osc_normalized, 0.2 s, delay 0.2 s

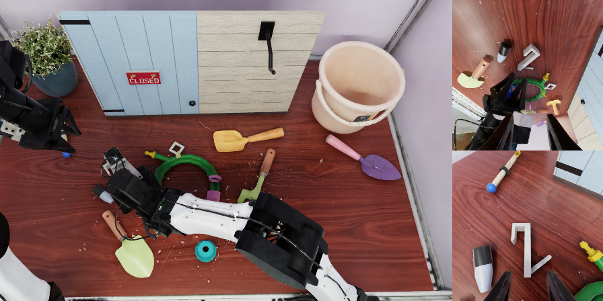R 309 188 56, 61 47 -64, 61 -79 -1, 36. L 343 279 194, 1 -39 -92, 99 -11 6, 37. Camera -7 -7 861, 44 -6 -90, -2 -100 5

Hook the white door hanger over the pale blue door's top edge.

[0.044, 0.016, -0.039, -0.004, 0.000, -0.001, 0.40, 0.000, 0.000, 0.000, 0.000, 0.000, 0.000, 0.14]
